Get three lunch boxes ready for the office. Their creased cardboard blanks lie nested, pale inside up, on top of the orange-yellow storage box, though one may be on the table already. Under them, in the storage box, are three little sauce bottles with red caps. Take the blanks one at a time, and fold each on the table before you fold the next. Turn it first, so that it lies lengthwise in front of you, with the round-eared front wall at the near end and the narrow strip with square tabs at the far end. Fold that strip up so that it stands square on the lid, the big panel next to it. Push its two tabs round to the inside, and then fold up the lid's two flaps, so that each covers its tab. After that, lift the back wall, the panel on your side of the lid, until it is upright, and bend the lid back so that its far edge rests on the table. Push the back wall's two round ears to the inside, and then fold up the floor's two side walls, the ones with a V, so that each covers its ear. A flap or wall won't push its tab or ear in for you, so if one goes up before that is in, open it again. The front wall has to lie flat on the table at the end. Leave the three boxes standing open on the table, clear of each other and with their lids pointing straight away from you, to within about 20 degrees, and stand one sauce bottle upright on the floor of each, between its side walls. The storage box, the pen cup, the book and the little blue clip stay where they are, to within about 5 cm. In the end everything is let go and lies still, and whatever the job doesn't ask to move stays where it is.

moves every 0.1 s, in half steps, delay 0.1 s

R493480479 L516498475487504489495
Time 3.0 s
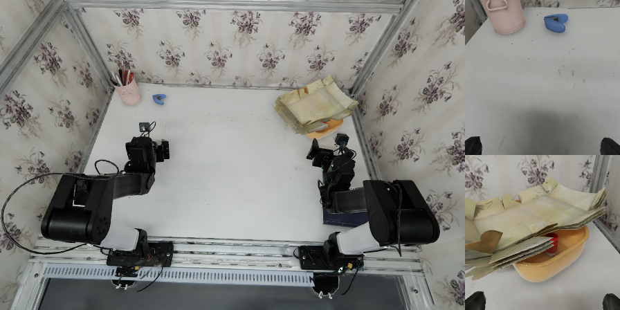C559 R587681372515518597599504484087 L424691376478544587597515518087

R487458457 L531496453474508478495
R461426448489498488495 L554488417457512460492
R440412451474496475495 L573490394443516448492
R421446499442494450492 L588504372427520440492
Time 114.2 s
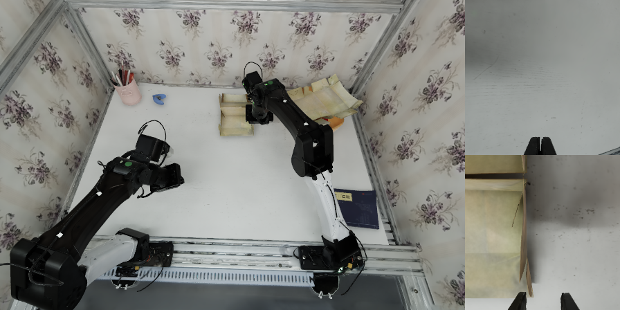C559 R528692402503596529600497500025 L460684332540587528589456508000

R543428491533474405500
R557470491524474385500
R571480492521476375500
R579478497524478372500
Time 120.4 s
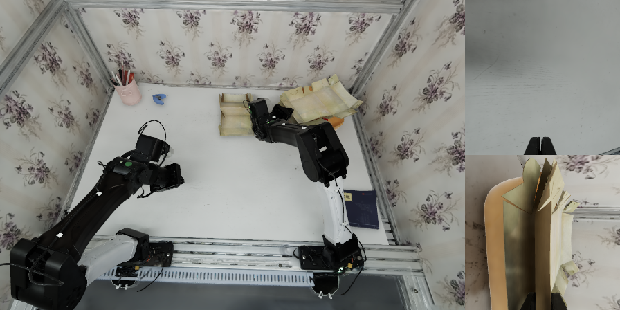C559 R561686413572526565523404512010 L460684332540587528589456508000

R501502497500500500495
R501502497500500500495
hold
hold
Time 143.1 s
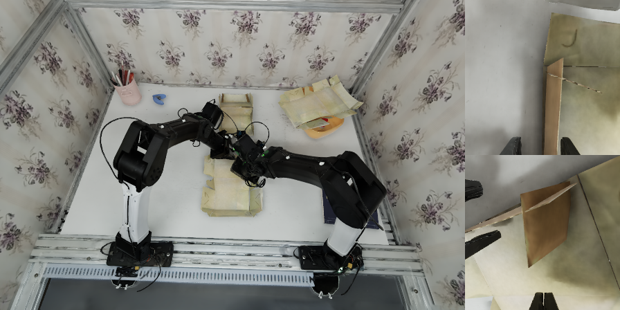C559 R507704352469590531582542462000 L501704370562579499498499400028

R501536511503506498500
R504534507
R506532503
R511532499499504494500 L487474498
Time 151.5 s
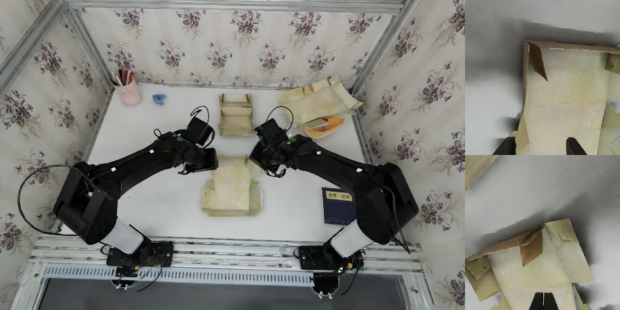C559 R525690356470588536581543461000 L484689349529592527596470497036

R564524487501436513500 L488518511524492555500
R518528487504444516500 L481526523522490543500
R477518488506456515500 L475522528518486527500
R469514494506470515500 L477514529513486515500
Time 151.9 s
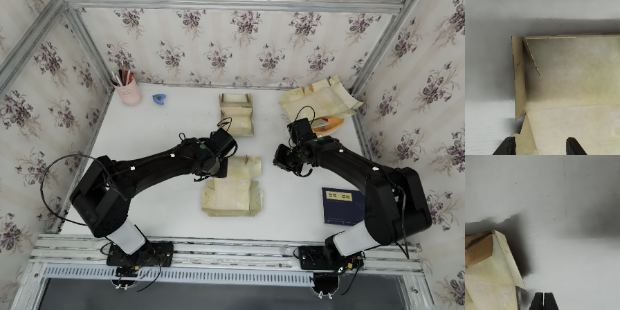C559 R540696355462589526587544476000 L486694347507594534599495491036

R476498502507482512500 L484504525511488507500
R481488504506488510500 L489498520509490504500
R484482504506490510500 L491496517509492504500
R486482503503492510500 L492496514508492502500
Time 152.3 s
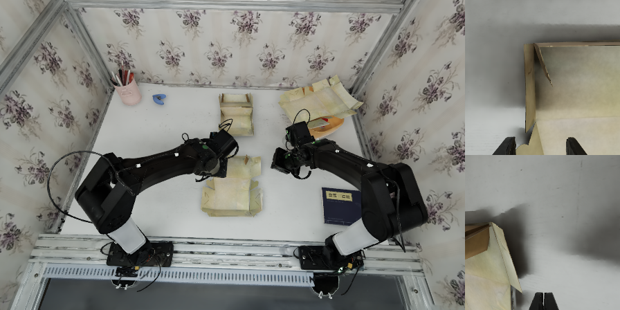C559 R538699355459588524587545483000 L485696349503593536600499492036

R487484501503492510500 L492496514508492502500
R488484500500494509500 L492496514508492502500
R489486501502494508500 L493498511506494503500
R492488502501496506500 L494498506504494502500
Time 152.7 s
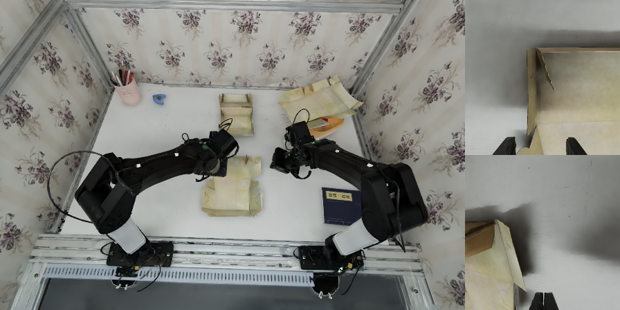C559 R537699355457587524587547485000 L485695350502593538600500494036

R495488503 L495500503
R498490504
R500490504
R501492506
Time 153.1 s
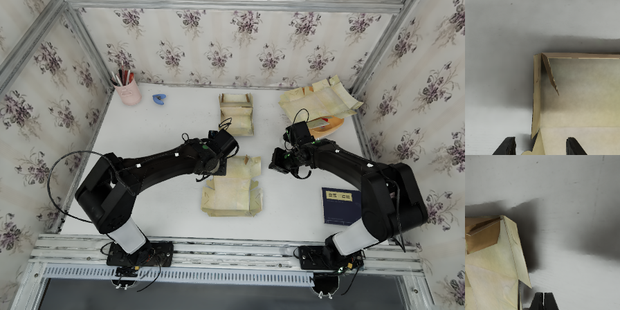C559 R536698354454586523586549487000 L484695351501592539600501496036

R503494505
R504496502
hold
hold
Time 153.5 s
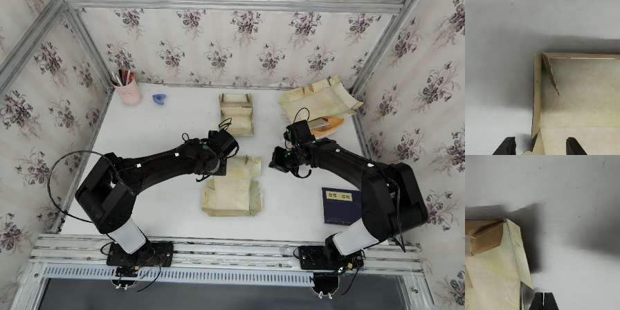C559 R536697355454586523586550487000 L484695351500592539600501496036

hold
R497520502 L501508502
R491542505 L501518506
R486554508 L502530512
R482568505 L502538520
R481564499 L502536520502502499495
R477552497 L504530519502504496495
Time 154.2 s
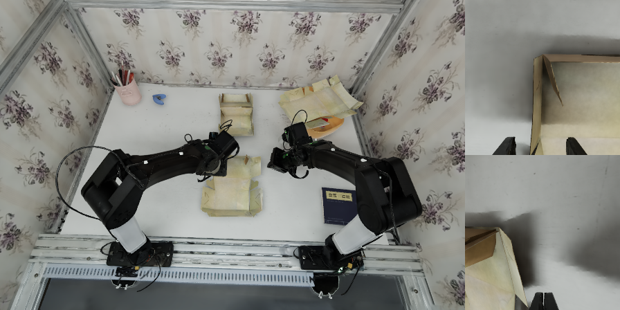C559 R535703357454585524586550487000 L484701352499592538600502498034

R483536498 L506518515502506496500
R491528496 L507510512502506496500
R497526495 L507506508501504497495
R500526491496504498500 L506504503501504497495
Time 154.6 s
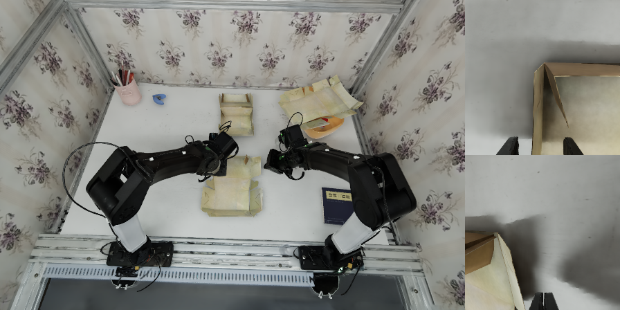C559 R533705358453585525585551488000 L484703354499592539600502497030

R499526489495504496500 L505504501501504497492
R500528488495504496500 L505502501501504497492
R500524488495502496500 L503502501499504498492
R501516495 L502502499499504498492
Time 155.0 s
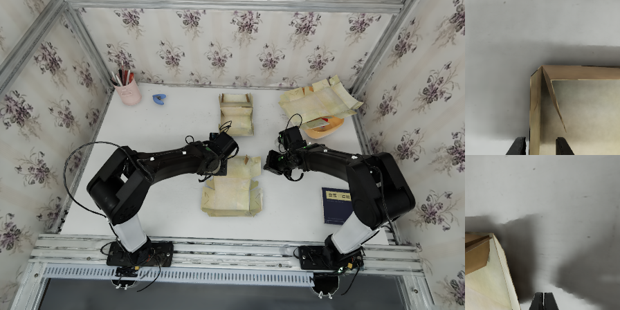C559 R532707357454585525586550487000 L484703354500592540600501497019

R500506500 L502502499499502498492
L500502500500502500495
hold
hold
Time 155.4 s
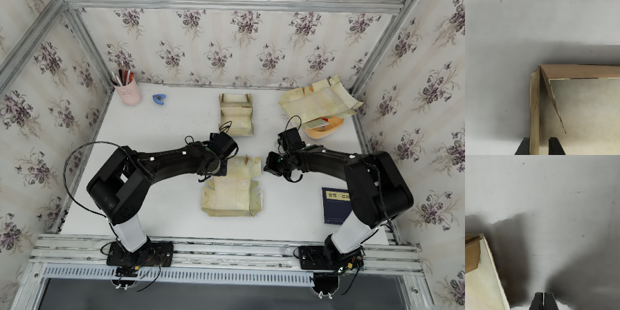C559 R533708357455586525586549486000 L484703354501592539600501496010

hold
hold
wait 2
L500500500500500500495
L500500500500500500495
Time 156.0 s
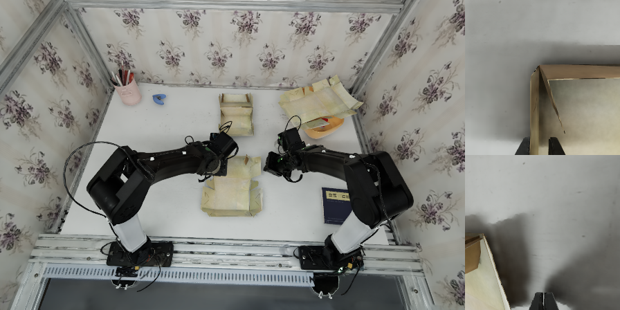C559 R533708357455586525586549486000 L484703354501592540600501495008

L500500500500500500495
hold
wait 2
R491498496 L502500499500500500506
R482496492
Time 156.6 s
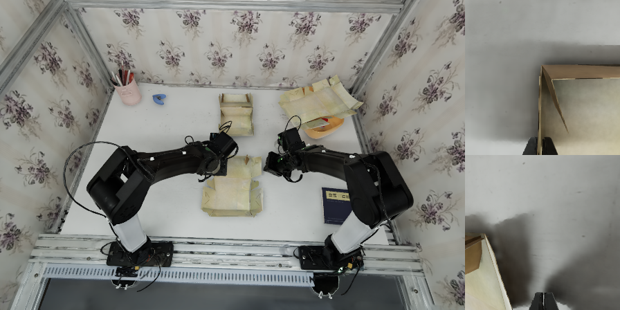C559 R532708357455586524586549486000 L484703354501592540600501495001

R476490491
R476484495
R479476500
R478468506
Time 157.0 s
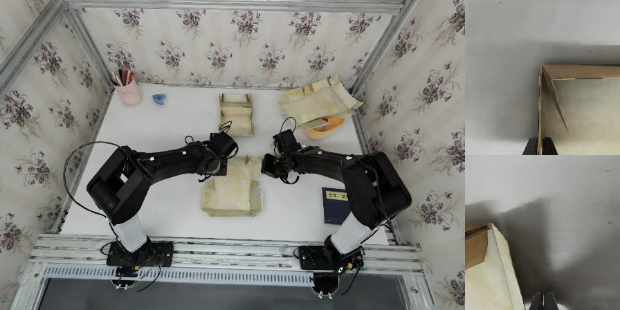C559 R529708355455586523587548487000 L484703354501592540600501495002

R473462506
R469460506503500505500
R465462506504500507500
R463464507505500509500
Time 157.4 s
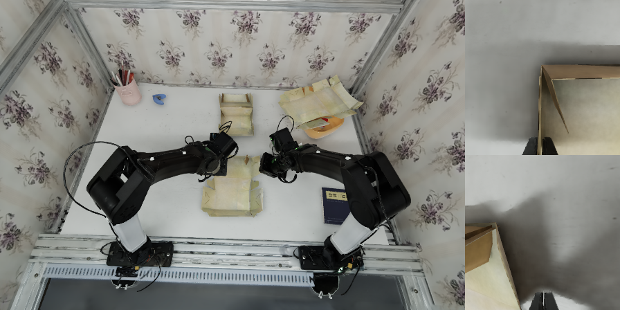C559 R528707355458588523588546485000 L484703354501592540600501495002

R476472507504500507500
R489476509503502505500
R493478508503502505500
R493478508503502505500
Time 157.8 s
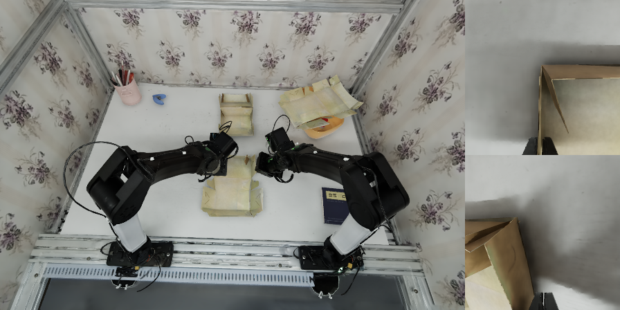C559 R524705354457587523587547486000 L484703354501592540600501495002

R493478508503502505500
R493478508503502505500
R486478508
R478480506
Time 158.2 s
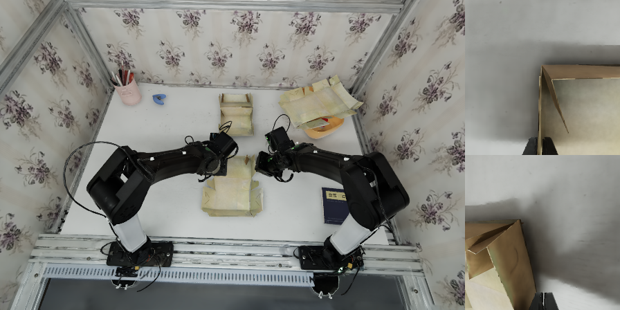C559 R524705355456587523587548485000 L484703354501592540600501495002

R483486503
R489492501
R516486500
R535474501
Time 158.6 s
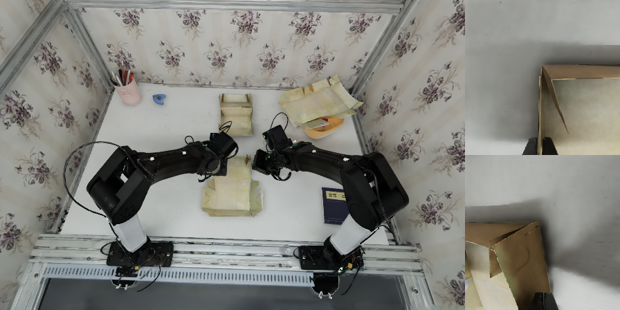C559 R522703355455586524586549486000 L484703354501592540600501495002

R540450489512494477500
R540428477524486457500
R519424445530482444500
R504436415528482440500
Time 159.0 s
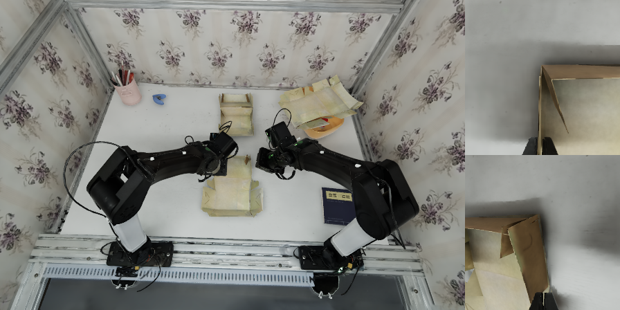C559 R524694354461588528590543492000 L484703354501592540600501495002

R491470390516490452500
R484494387506502467500
R477504391502510478500
R470506391501516486500
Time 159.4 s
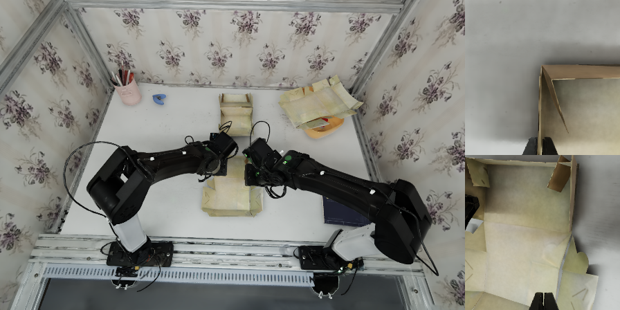C559 R516687335473591532596526508000 L484703354501592540600501495002

R465510391501516490500
R461512395503518494500
R474526430504520495500
R485544462504520495500
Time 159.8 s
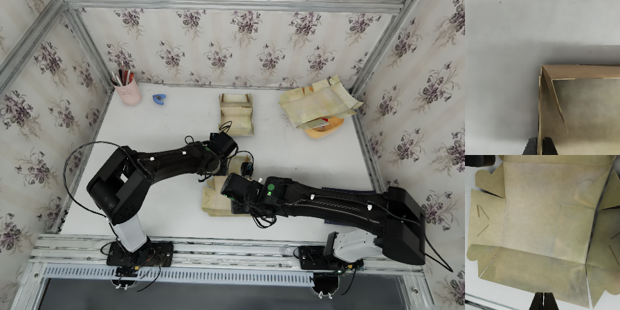C559 R507688315475592531597523510000 L484703354501592540600501495002

R502550492504518495500
R507546505507516496500
R508534507507510496500
R508524509507508496500
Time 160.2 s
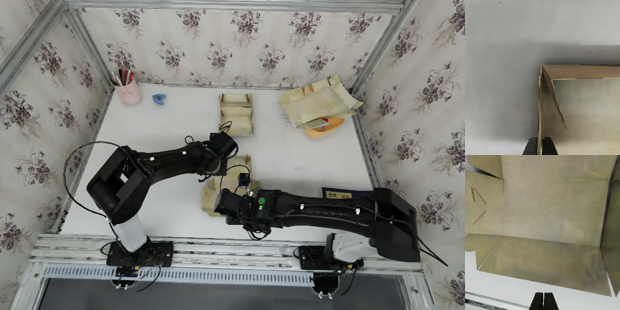C559 R505693310477592532597523504000 L484703354501592540600501495002

R509518511506506494500
R513518511505504493500
R515520510507504492500
R515518510507504492500
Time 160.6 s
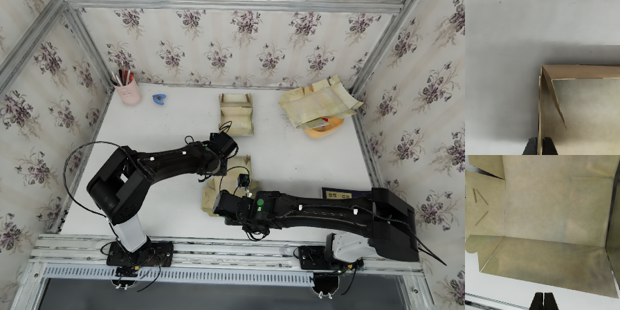C559 R504693310477592533597524503000 L484703354501592540600501495002

R514516508505504493500
R510510506504502495500
R505504501
hold
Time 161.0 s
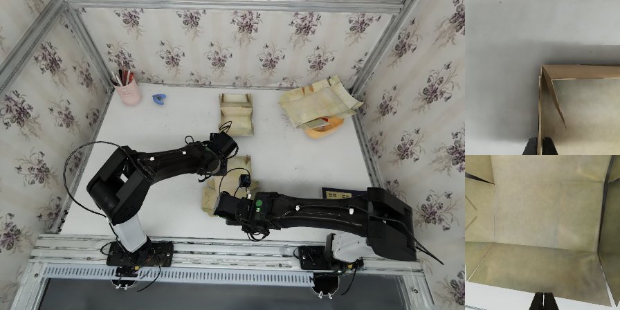C559 R506695311480592535598521502000 L484703354501592540600501495002

hold
hold
hold
R494518497
R490536494
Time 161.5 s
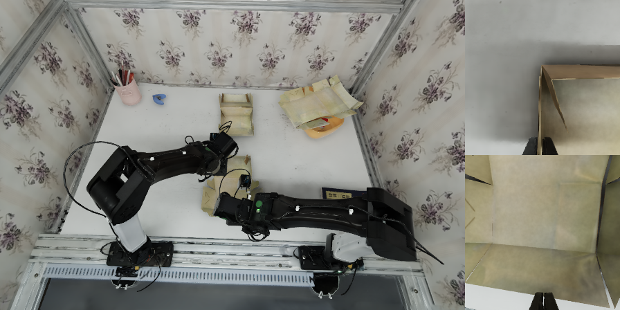C559 R506695311480591536598520502000 L484703354501592540600501495002

R491548489
R493548488
R491536489
R491528492
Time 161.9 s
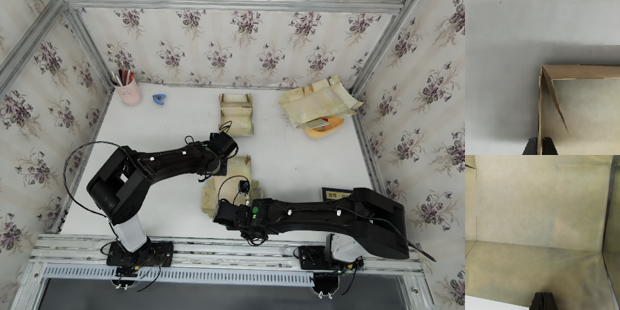C559 R506703309481592535598519503000 L484703354501592540600501495002

R491526496
R493528499
R494520501
R496512500
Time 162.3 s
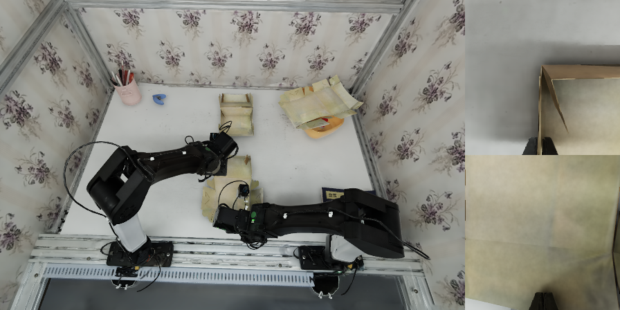C559 R505707308481592535598520502000 L484703354501592540600501495002

R495482507
R498458513
R500454557
R498454598
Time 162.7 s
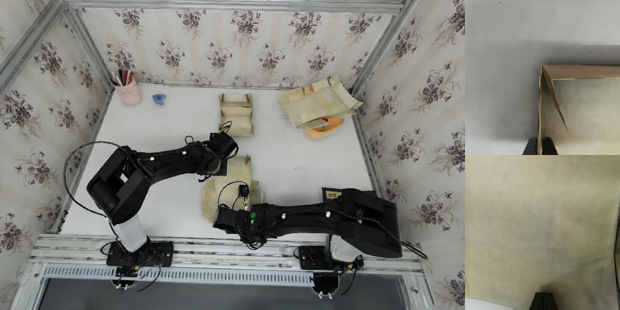C559 R505707309481592536598519502000 L484703354501592540600501495002

R501478603
R499508574498494501500
R490526531497488499500
R483530510496488500500
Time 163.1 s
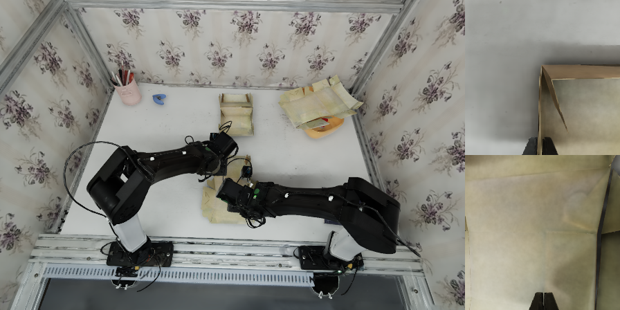C559 R507704324483591538598520498000 L484703354501592540600501495002

R485524502497492502500
R489524501496494505500
R496518500495496503500
R496512500497496502500
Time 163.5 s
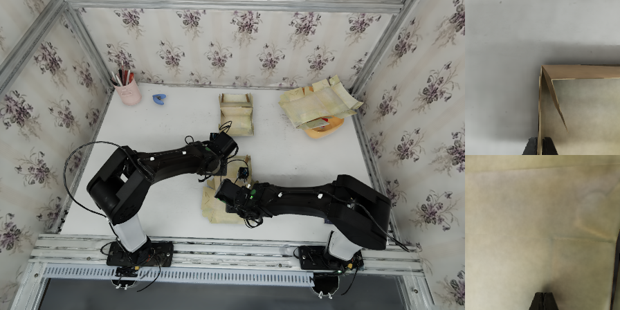C559 R505708324482591537598519501000 L484703354501592540600501495002

R496508500
R496508500
R496508500
R496508500
R496508500 L497492499496500500500
R496508500 L497484499491500500500
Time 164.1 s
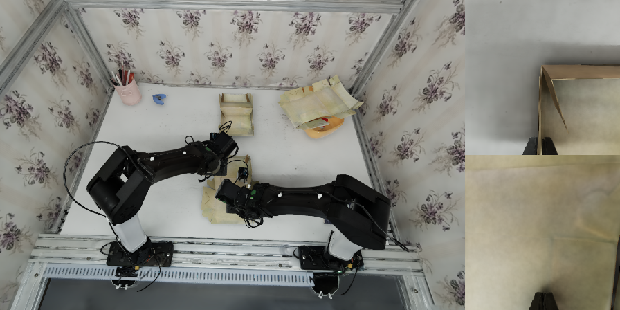C559 R505708324481591537598519502000 L484703354501592539600501495002

R496508500 L498474497487502501500
R496508500 L497468495481502499500
R496508500 L499466489476502498500
R496508500 L498466485471500498500
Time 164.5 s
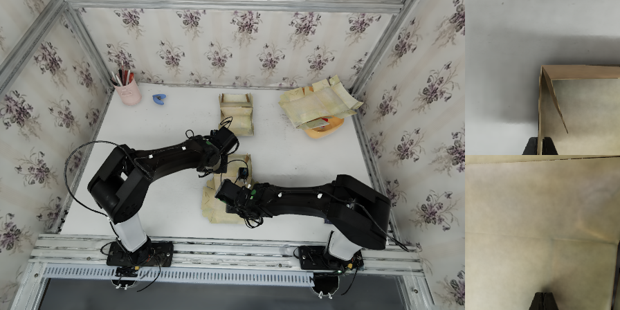C559 R505708324481591537598519502000 L484700354500594534600502495002

R496508500 L496468477465500499500
R497508499 L497470470462500498500
R496508500 L496476461458500499500
R496508498 L495480455455498498500
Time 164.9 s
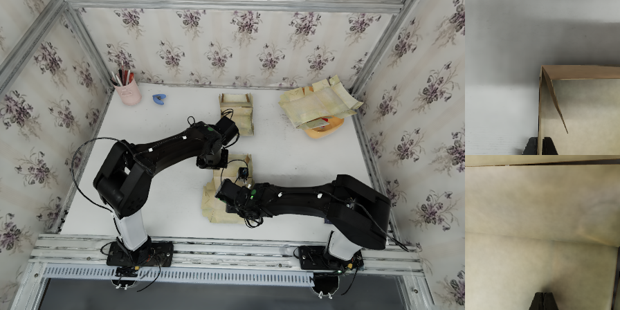C559 R505708325481591537598519502000 L485695352499599515600502494002

R496508498 L495488450453498499500
R496508498 L495494447453498499500
R497508499 L495500450453498499500
R497508499 L496502452455498498500
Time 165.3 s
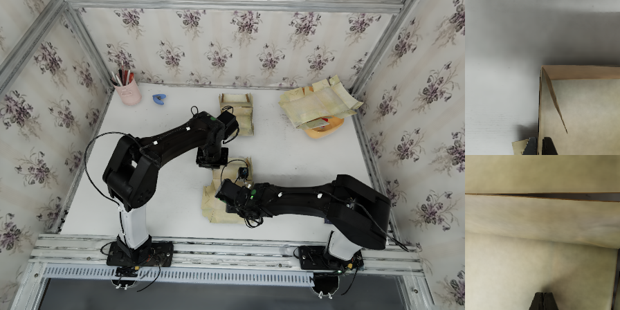C559 R505708325481591537598520502000 L484694349498600500600502494001

R497508499 L498504460457498497500
R497508499 L498506464460498498500
R497508499 L497504467467498498500
R497508499 L497502467476498498500
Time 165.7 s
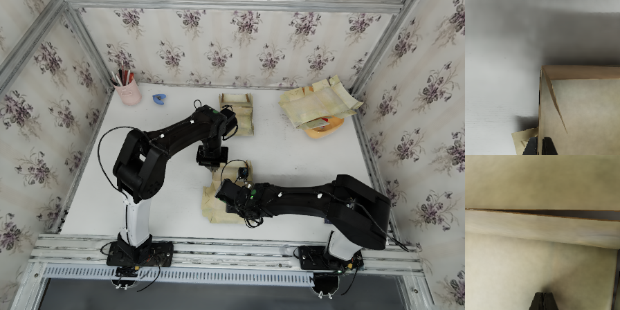C559 R505708325481591537598520502000 L484695348498599486600501494001

R497508499 L497502467480498497500
R497508499 L498502469483498498500
R497508499 L498502471485498497500
R497508499 L499502473485498497500
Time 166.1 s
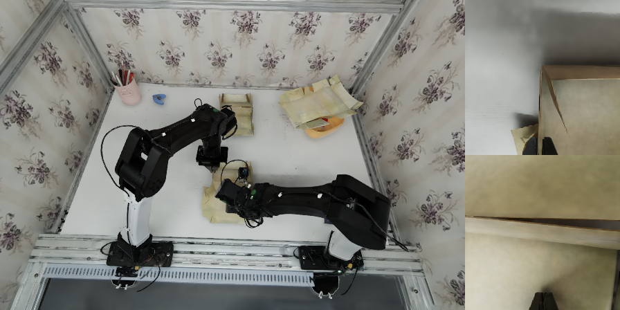C559 R505708325481591537598520502000 L484695347498598482600501495001

R497508499 L498502476487498498500
R497508499 L499502482490500499500
R497508499 L499502489
R497508499 L500500496
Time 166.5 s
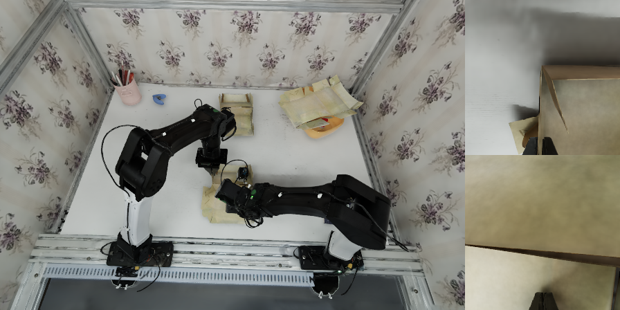C559 R505708325481591537598520502000 L484695344499597476600500495001

R497508499
R497508499
R491478505
R487450510
R498416508
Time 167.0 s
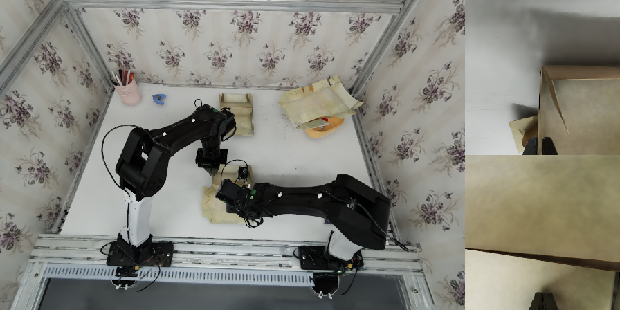C559 R505708325481591536598520502000 L484695344500597476600499495002

R512392505 L497500502
R553400495490512519500 L494502506
R581416488482526538500 L494502506
R601438484477536552500 L494502506
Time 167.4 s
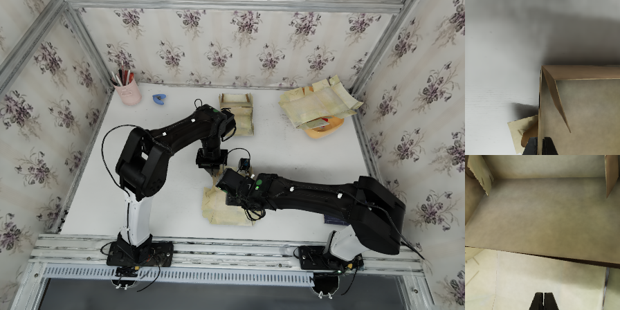C559 R507695327476590536596526499000 L485695343501597474600498496002

R598454479471540558500 L496502505
R584466505474534556500 L496502505
R572470537480528553500 L496502505
R548496567487514537500 L498502504
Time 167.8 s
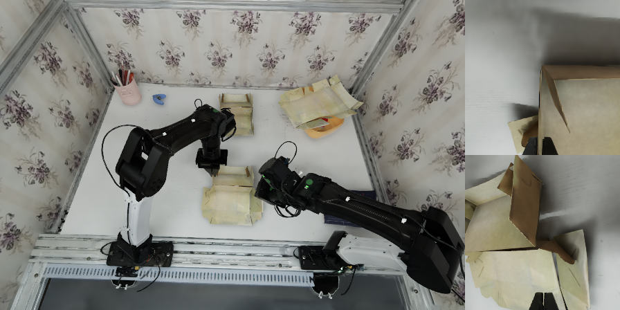C559 R526689327462586534583548473000 L484695343500597475600498495002

R525518580494498522500
R486532547501488513500
R461536516504484511500
R454516496510486513500
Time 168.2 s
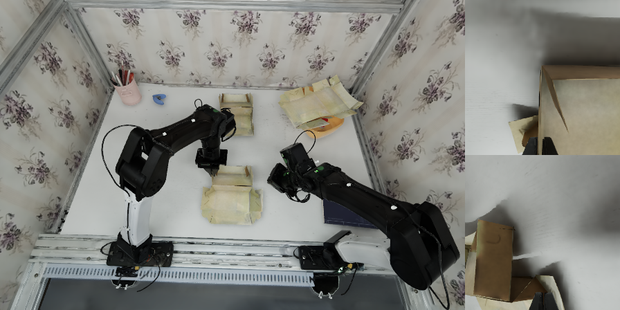C559 R533696338458585531576552461000 L484695343499597475600499495002

R459506496509490511500
R470494503508496509500
R478488506507498508500
R486488503504500507500
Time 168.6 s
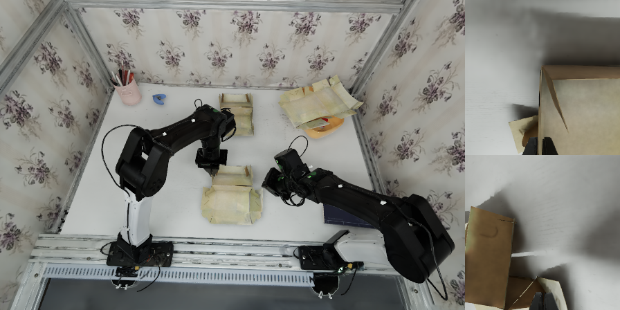C559 R529699337454583531577555466000 L484695343499597475600499495002

R489490501
R490490499
R492490498
R492492498
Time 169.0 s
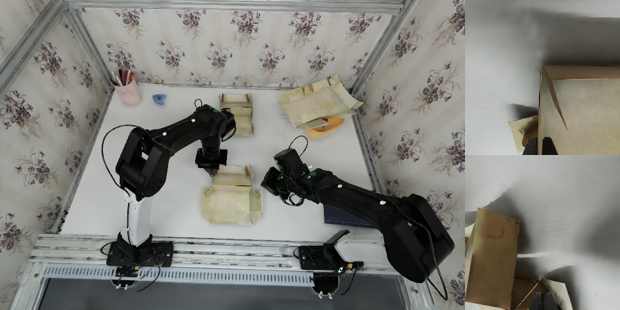C559 R528699337453583532576556467000 L484695343499597475600499495002

R495492499
R496492500
R498494501
R498494501
